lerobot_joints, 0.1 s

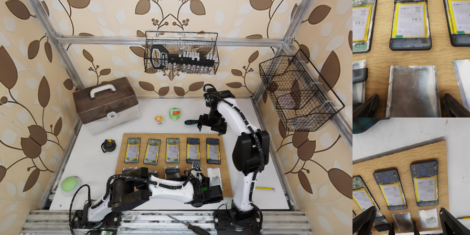R joints 14 115 107 -81 -1 29, 372 -206 145, 1 3 -100, -26 -96 -3, 88. L joints -82 128 89 -41 -44 -74, 177 -123 31, 70 -2 -71, -6 -100 -3, 84. Camera -123 -33 894, 61 0 -79, 0 -100 1
{"right_j1.pos": 13.9, "right_j2.pos": 114.7, "right_j3.pos": 106.6, "right_j4.pos": -80.7, "right_j5.pos": -1.0, "right_j6.pos": 29.3, "right_grip.pos": 97, "left_j1.pos": -81.7, "left_j2.pos": 128.3, "left_j3.pos": 89.4, "left_j4.pos": -40.9, "left_j5.pos": -44.1, "left_j6.pos": -73.6, "left_grip.pos": 92}

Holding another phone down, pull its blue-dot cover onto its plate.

{"right_j1.pos": 13.9, "right_j2.pos": 114.7, "right_j3.pos": 106.6, "right_j4.pos": -80.7, "right_j5.pos": -1.0, "right_j6.pos": 29.3, "right_grip.pos": 97, "left_j1.pos": -81.4, "left_j2.pos": 124.9, "left_j3.pos": 92.8, "left_j4.pos": -46.0, "left_j5.pos": -44.0, "left_j6.pos": -72.4, "left_grip.pos": 90}
